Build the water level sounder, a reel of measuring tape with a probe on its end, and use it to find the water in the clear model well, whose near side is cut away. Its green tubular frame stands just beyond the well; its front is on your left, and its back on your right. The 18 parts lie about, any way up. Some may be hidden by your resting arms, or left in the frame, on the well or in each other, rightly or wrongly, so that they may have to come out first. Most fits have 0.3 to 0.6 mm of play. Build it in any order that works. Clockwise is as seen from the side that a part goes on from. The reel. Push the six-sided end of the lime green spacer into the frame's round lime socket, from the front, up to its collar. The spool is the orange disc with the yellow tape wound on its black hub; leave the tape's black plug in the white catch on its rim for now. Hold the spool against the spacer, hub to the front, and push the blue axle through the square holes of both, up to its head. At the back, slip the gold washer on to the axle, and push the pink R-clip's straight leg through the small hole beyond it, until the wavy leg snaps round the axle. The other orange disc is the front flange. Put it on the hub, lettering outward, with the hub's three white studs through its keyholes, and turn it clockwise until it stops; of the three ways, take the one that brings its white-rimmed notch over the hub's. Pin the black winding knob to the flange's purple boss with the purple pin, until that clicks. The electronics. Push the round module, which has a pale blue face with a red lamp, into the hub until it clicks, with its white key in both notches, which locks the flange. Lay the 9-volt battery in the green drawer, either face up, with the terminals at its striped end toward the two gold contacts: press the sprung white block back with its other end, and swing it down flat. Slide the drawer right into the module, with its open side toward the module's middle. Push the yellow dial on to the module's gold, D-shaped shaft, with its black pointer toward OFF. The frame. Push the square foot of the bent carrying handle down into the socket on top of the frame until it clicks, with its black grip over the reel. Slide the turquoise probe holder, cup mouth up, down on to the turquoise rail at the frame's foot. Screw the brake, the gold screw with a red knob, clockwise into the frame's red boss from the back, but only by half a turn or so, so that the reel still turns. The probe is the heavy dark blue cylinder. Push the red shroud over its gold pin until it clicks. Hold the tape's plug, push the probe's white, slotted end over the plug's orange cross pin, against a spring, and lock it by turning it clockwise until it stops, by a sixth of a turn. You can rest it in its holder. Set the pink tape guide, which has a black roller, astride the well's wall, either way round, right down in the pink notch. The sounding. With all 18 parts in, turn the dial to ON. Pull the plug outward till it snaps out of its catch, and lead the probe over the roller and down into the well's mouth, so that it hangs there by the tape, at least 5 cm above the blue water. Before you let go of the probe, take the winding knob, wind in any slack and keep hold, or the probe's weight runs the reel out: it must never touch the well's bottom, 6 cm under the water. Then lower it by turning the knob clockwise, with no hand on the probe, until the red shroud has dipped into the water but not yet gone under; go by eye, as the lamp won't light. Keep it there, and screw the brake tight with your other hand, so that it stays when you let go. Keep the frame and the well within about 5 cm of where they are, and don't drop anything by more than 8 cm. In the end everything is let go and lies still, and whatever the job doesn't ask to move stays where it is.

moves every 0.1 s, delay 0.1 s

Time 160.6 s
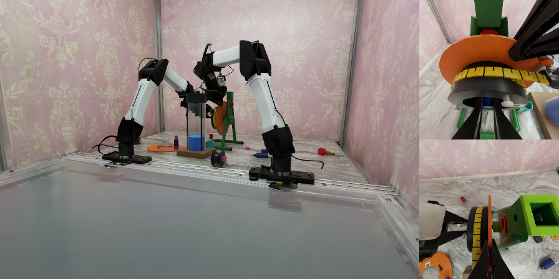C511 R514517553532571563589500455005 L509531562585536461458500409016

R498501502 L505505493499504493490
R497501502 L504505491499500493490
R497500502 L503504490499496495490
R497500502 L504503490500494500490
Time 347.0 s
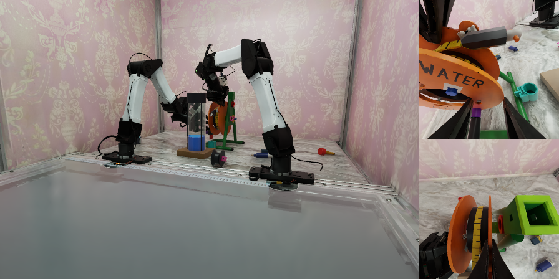C511 R516517552534570563590497456005 L502541552593525474464552423049

L495501504
L495501504
L495501504
L496501504
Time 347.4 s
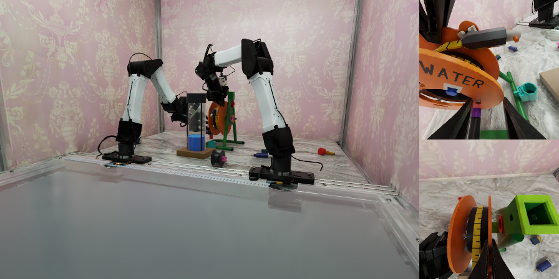C511 R516517552534570563590497456005 L502541551593525473464552423049

L497501503
L498501502
L498501502
L499501502
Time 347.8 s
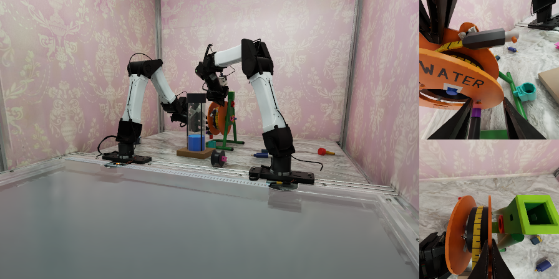C511 R516517552534570563590497456005 L501541551593524472464552423049

L500501502
L500502502
L500502502
L500502502
L500502502
L500502502
L500501502
L501502502502498501490
L502503502503498501490
L503503502503497501490
L504504500503498500490
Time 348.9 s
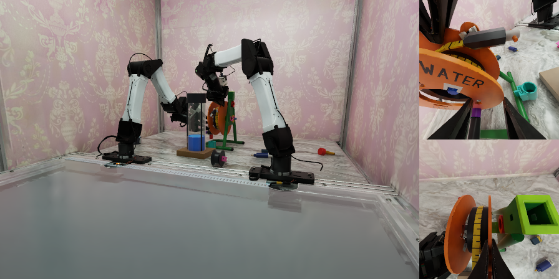C511 R516517552534570563590497456005 L501541552593524473464553423049

L504502498501498501490
L504500497499499502490
L504500497499500501490
L503500497500500500490
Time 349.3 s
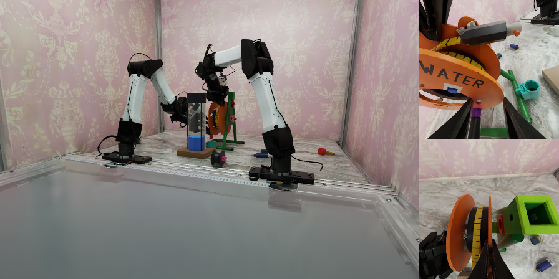C511 R516517552534570563590497456005 L501542552594525475465555424049

L503501498501500500490
L503502498502500499490
L503503498503499499490
L503504498503499499490
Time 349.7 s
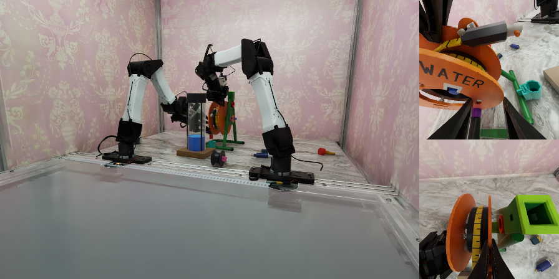C511 R516517552534570563590497456005 L502542553594524476466557425049

L503503498501500500490
L503501498499500501490
L503500497497500502490
L502499497495500503490
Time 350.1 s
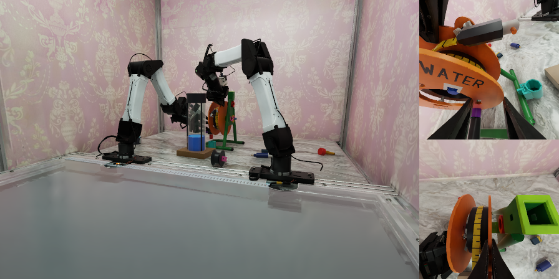C511 R516517552534570563590497456005 L502542552594524476467558426049

L502498496494500503490
L502496496494501503490
L503496497496501502490
L503497497497500501490
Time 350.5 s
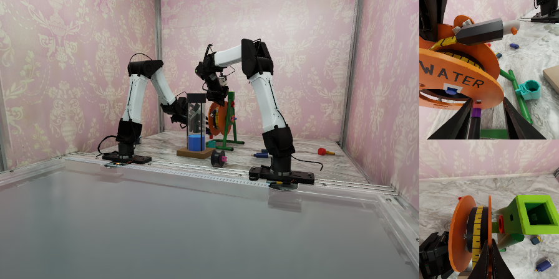C511 R516517552534570563590497456005 L502542552594525476465555424049

L503497498499500501490
L504498498500500500490
L504498498
L504498498
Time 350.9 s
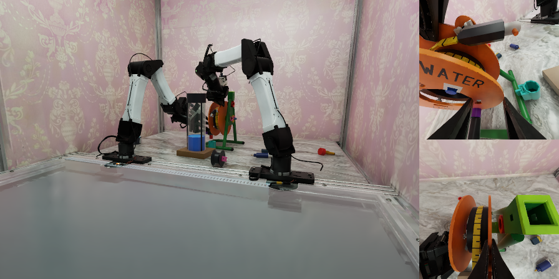C511 R516517552534570563590497456005 L502542552594525476466555424049

L503498498
L503498498
L503498498
L503498498
L503499498
L503499498
L503499498
L503499498
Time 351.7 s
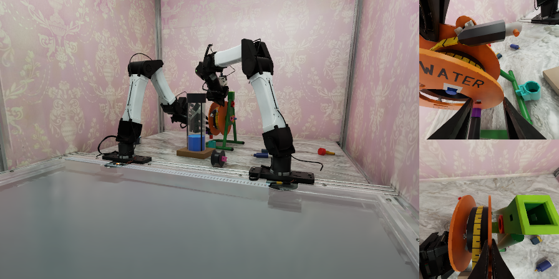C511 R516517552534570563590497456005 L502542552594525476466555424049

L502499498
L502499498
L502499498
L503499498
L502498498500500501490
L502497497499501501490
L502498497501500500490
L502499498503500499490
L502498497501500500490
L501496496499501501490
L501497497500501501490
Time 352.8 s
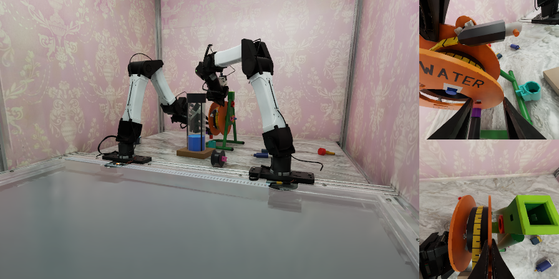C511 R516517552534570563590497456005 L502542552594524476466555424049

L502497497501501500490
L501497497
L501497497
L502497497
L501497497
L501497497
L501497497
L501497497
L501497497
L501498498
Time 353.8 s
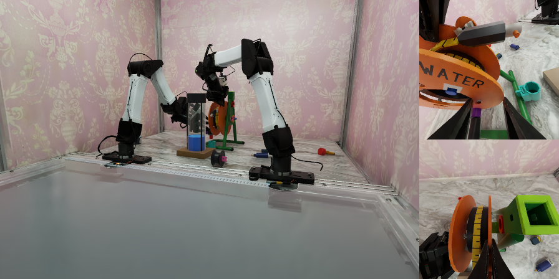C511 R516517552534570563590497456005 L502542552594525476466555423049

L501498499
hold
hold
hold
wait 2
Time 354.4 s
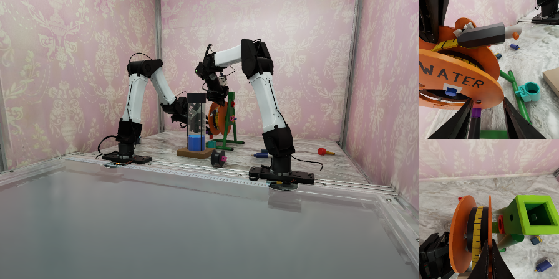C511 R516517552534570563590497456005 L502542552594525476466555424049

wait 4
L501498499
L501498498499501500490
L502499499500501499490
L503499499502500499490
L503499498500500499490
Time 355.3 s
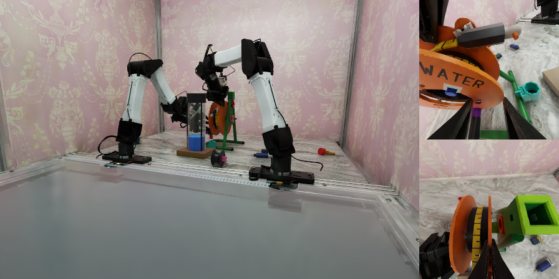C511 R516517552534570563590497456005 L502542552594525476466555424049

L503498498499500500490
L504499498501500499490
L504500499502500498490
L505499498501500499490
L504498497499501500490
L500499501500500499490
L500500501501500498490
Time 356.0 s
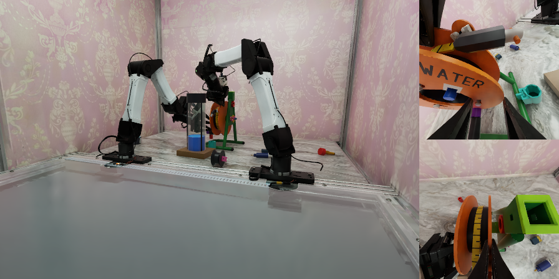C511 R517517552534570563590497456005 L504542551594526476465555424049

L500500501500500499490
L501499500498500500490
L501500500500500499490
L502500501502500498490
L502500500500500499490
L502499500499500500490
L502499500
L503500500500500499490
L503500500
L503499500
L503499500
L502499500
L503500500
L503500500
L502499500
L503499500
L502500500
L502500500
L502500500
L503500500
L503500500
R495499502501499502496 L504500498501501497490
R491498503502498504496 L506500496503501496490
R491498503502498504496 L506501496505501496490
R492498503502499504496 L506502497508501497490
R492498503502499504496 L504503499509502496490
R492498503502499504496 L503504501510503496490
